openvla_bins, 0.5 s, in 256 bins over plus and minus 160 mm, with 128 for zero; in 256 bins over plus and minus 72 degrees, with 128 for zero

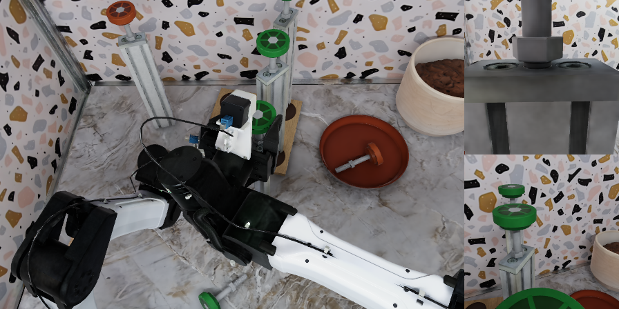R 40 -59 587, 42 -77 48, 91 32 -28, 58. L 51 8 698, 97 -15 -19, 3 86 -51, 61. Camera 853, -8 -51 -85

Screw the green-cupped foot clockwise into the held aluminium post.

128 128 128 128 128 128 242 128 128 128 128 128 128 55
